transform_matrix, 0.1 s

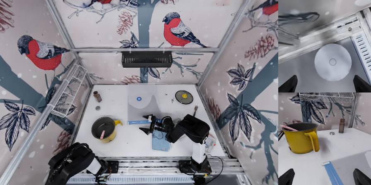R 263 37 114, 28 96 -2, 96 -28 -1, 90. L -192 500 100, 16 45 -88, 93 -36 -1, 91. Camera -98 64 897, 64 0 -77, -1 -100 0
right matrix: 0.018 0.959 0.283 0.263 0.013 -0.283 0.959 0.037 1.000 -0.013 -0.017 0.114; gripper: 0.090
left matrix: 0.318 0.934 0.162 -0.192 0.817 -0.357 0.453 0.500 0.481 -0.012 -0.877 0.100; gripper: 0.091

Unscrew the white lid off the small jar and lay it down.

right matrix: 0.018 0.960 0.281 0.263 0.013 -0.281 0.960 0.036 1.000 -0.014 -0.018 0.113; gripper: 0.091
left matrix: 0.305 0.934 0.188 -0.187 0.812 -0.358 0.461 0.502 0.497 0.012 -0.867 0.102
